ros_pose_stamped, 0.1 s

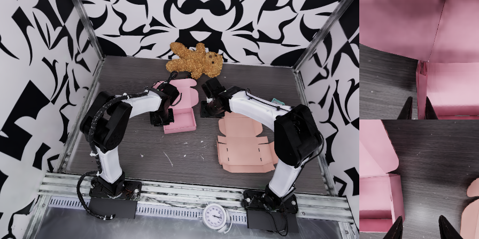R 350 -47 77, 31 19 -93, 13 -98 -15, 46. L 310 152 24, 12 2 -99, 21 -98 0, 16. Camera -120 46 840, 49 3 -87, 8 -100 1
right_pose: {position: {x: 0.3504, y: -0.0470, z: 0.0773}, orientation: {x: -0.982, y: -0.054, z: -0.161, w: 0.087}}
right_gripper: {position: 0.0457}
left_pose: {position: {x: 0.3101, y: 0.1519, z: 0.0237}, orientation: {x: -0.992, y: -0.107, z: -0.063, w: 0.005}}
left_gripper: {position: 0.0163}

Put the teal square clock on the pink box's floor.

right_pose: {position: {x: 0.3657, y: -0.0882, z: 0.1163}, orientation: {x: -0.977, y: -0.005, z: -0.197, w: 0.080}}
right_gripper: {position: 0.0461}
left_pose: {position: {x: 0.3139, y: 0.1515, z: 0.0291}, orientation: {x: -0.990, y: -0.116, z: -0.077, w: 0.013}}
left_gripper: {position: 0.0172}
